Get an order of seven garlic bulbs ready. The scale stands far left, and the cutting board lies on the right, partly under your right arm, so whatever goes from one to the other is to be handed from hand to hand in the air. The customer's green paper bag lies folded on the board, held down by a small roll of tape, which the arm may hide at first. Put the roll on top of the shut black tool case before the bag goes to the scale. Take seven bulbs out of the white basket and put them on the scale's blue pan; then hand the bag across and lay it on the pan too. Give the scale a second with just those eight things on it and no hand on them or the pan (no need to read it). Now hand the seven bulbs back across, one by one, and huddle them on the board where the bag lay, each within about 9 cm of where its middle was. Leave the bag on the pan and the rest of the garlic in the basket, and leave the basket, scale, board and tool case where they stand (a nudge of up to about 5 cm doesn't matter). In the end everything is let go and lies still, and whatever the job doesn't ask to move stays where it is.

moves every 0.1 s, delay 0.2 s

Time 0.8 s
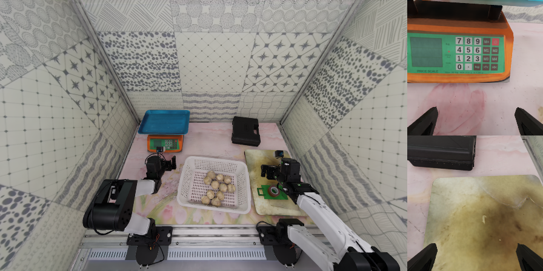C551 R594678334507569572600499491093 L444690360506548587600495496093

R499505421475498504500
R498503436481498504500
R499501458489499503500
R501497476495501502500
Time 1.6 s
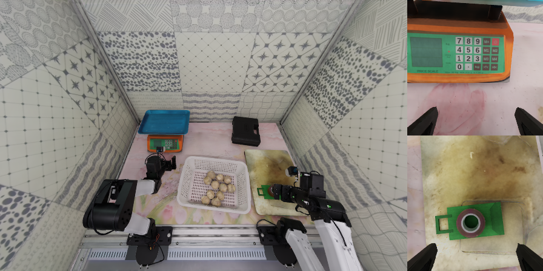C551 R597674304505586550599501488093 L444690360506548587600495496093

R498495499
R498495499
R498496499
R499498499
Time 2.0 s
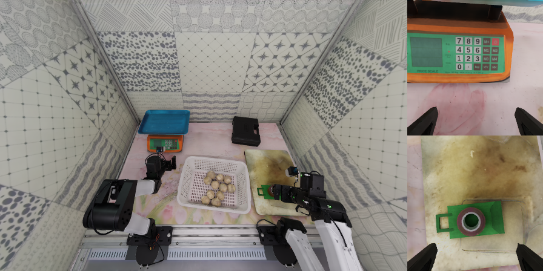C551 R597674304505586550599501488093 L444690360506548587600495496093

hold
hold
hold
hold
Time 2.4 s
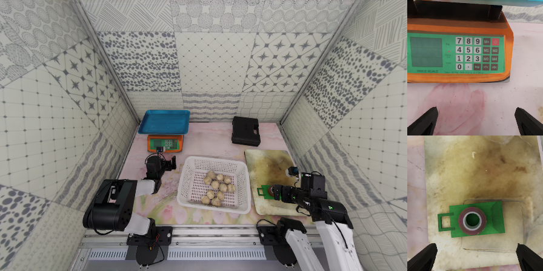C551 R597673303504586551599502489093 L444690360506548587600495496093

R501502504503500499500
R501504508505501499500
R500516510508501499495
R499530511509501499495
R497539511509500499492
R498537515510500499495
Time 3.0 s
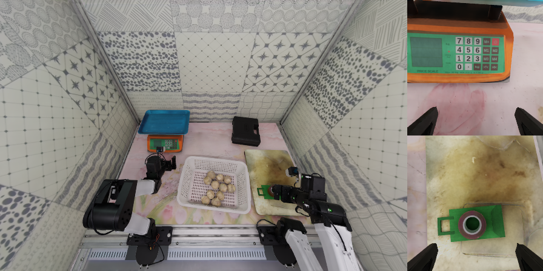C551 R597675304505584555599502489091 L444690360506548587600495496093

R500532521508500499500
R502529524506501499500
R502523520503501499500
R502521514501501499500
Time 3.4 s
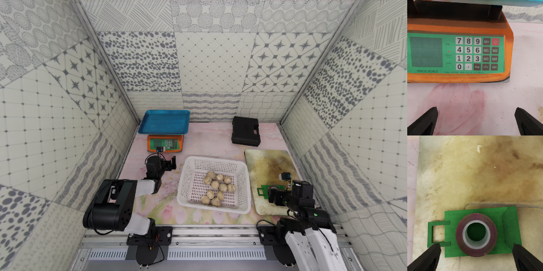C551 R595688306503581559600502491085 L444690360506548587600495496093

R502514509501501499500
R502511505500501499500
R502509503500501499495
R501509501499501499495
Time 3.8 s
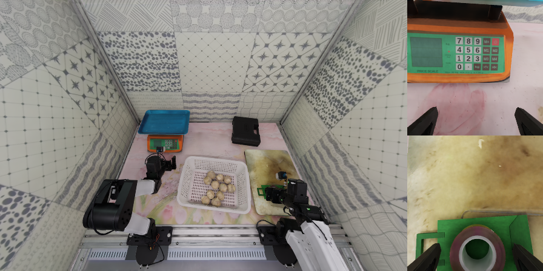C551 R595694310503581558600502492085 L444690360506548587600495496093

R501509499499501499490
R501509499499501499490
R501508499499501500490
R501508499499501500490
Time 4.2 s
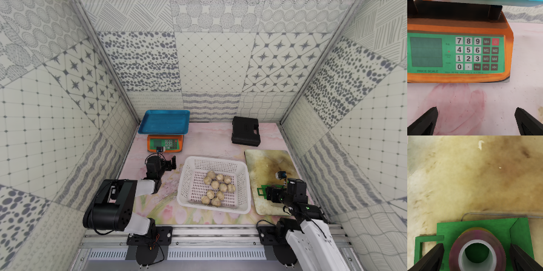C551 R595694310503581558600502492075 L444690360506548587600495496093

R501508499499501499490
R501508499499501499490
R501506499499501499490
R501503500500501500490
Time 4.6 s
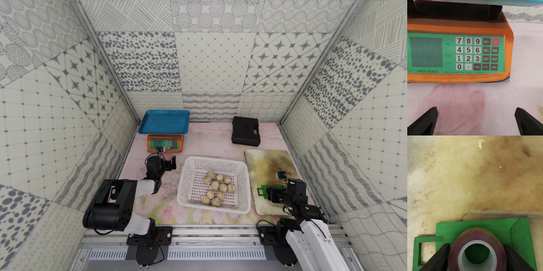C551 R595695310503581558600502492060 L444690360506548587600495496093

R501502500500501500490
R500502499500501500495
R500502499499501500495
R500502498499500500495
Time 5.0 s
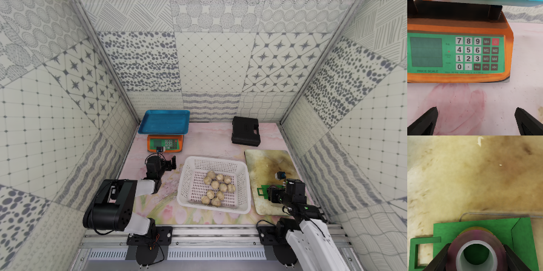C551 R596696310504581558600502491056 L444690360506548587600495496093

R500502498499500500505
R500502498
R500502498
R500502498
R500502498
R500501498
R499498493496500501500
R499495489494500501500
R499476490494501501500
R500457494496501501500
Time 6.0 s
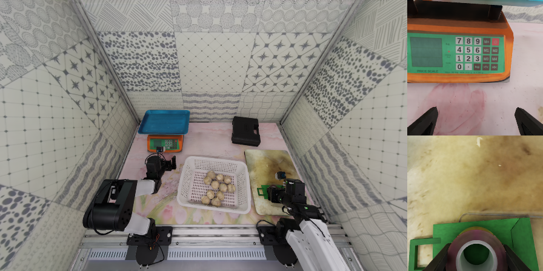C551 R596696310504582558600502491057 L444690360506548587600495496093

R499436518504501500500
R498426540510501500500
R493440563511499500500
R488454579512497500500
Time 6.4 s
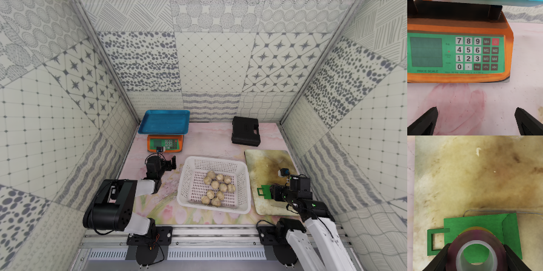C551 R595684311504583555600502490057 L444690360506548587600495496093

R484470589511496500500
R483474595512496500500
R483473597513496500500
R482471598513495500500
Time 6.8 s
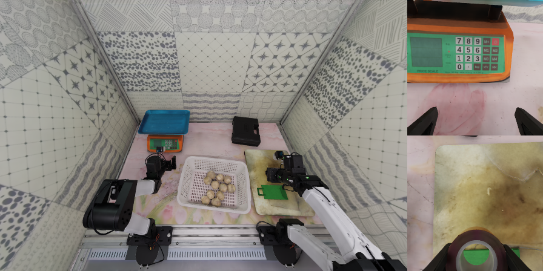C551 R591678330501585553600502495057 L444690360506548587600495496093

R482473597512495500500
R481477595510495500500
R481480592508494500500
R480482590507494500500
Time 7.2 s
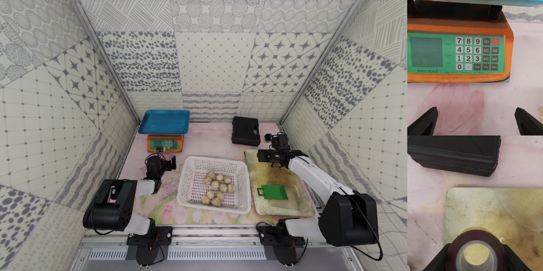C551 R586677357498583555600502500057 L444690360506548587600495496093

R480483588506493500500
R479485585505493500500
R480487576504493500500
R481489567504494501500
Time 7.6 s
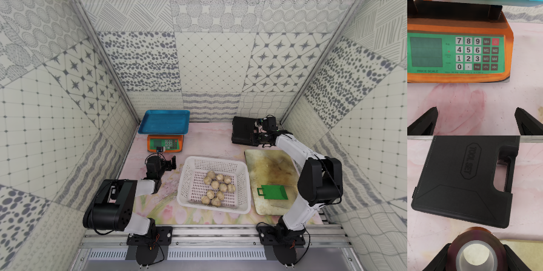C551 R582675386497581558600501504057 L444690360506548587600495496093

R485500549502495501500
R488511537500496501500
R491521521496497500500
R492525513495498500500
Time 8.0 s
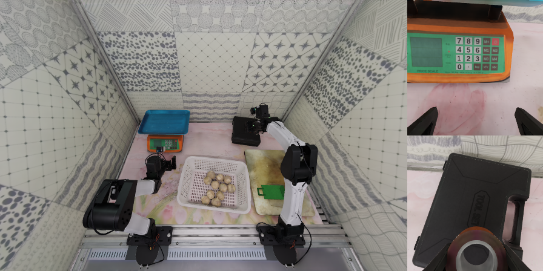C551 R578675408495579561600501507057 L444690360506548587600495496093

R493519507496498500500
R493511506498498500500
R493501508
R493499508502498501500
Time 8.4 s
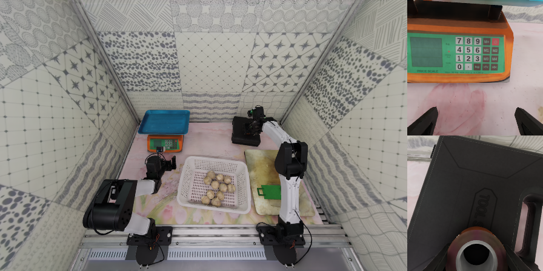C551 R578685410495584555600501507057 L444690360506548587600495496093

R493500507502498501530
R493500507502498501530
R493500507502498501518
R493500507
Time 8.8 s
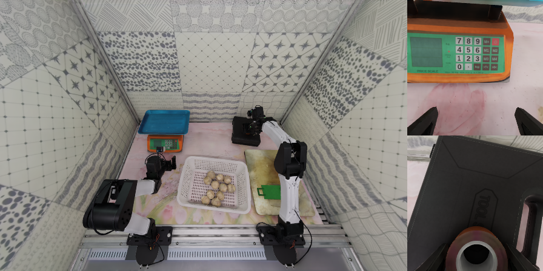C551 R578685411495584555600501507076 L444690360506548587600495496093

R493500507
R494499507
R495496506
R497496504
